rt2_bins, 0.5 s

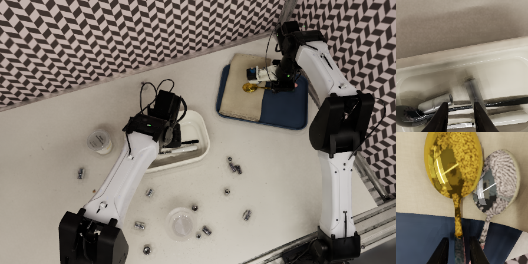R 508 -427 24, 9 -3 -100, 91 -40 10, 23. L 451 -12 42, 31 -8 -95, -28 -96 -1, 30. Camera 142 1 766, 37 -15 -92, -35 -94 1

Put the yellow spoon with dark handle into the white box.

0 128 128 128 128 128 128 189 128 128 128 128 128 128 169
